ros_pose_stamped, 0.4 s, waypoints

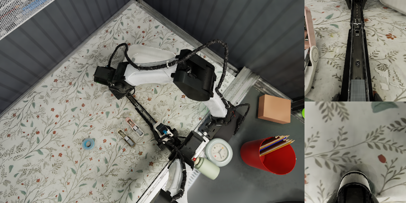R 419 -122 15, 23 -4 -97, -14 -99 0, 29. L 183 -90 12, 90 -12 -41, -13 -99 -1, 38. Camera 139 -8 760, 18 -21 -96, -76 -65 0
right_pose: {position: {x: 0.4185, y: -0.1224, z: 0.0152}, orientation: {x: 0.990, y: -0.069, z: 0.119, w: 0.010}}
right_gripper: {position: 0.0289}
left_pose: {position: {x: 0.1834, y: -0.0897, z: 0.0118}, orientation: {x: 0.838, y: -0.056, z: 0.542, w: 0.033}}
left_gripper: {position: 0.0383}

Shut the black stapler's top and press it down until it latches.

right_pose: {position: {x: 0.4184, y: -0.1234, z: 0.0151}, orientation: {x: 0.990, y: -0.069, z: 0.118, w: 0.012}}
right_gripper: {position: 0.0214}
left_pose: {position: {x: 0.1752, y: -0.0813, z: -0.0156}, orientation: {x: 0.860, y: -0.091, z: 0.502, w: 0.015}}
left_gripper: {position: 0.0278}
